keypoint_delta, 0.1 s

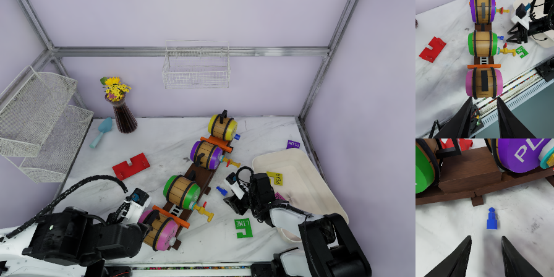R 89 837 397, -59 66 47, 66 4 75, 46. L -182 633 212, 30 80 51, 88 -2 -48, 40. Camera 884, 0 77 64, 100 0 0

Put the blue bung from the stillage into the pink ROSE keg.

R501502502501502503509498509 L500500500504500498496500502
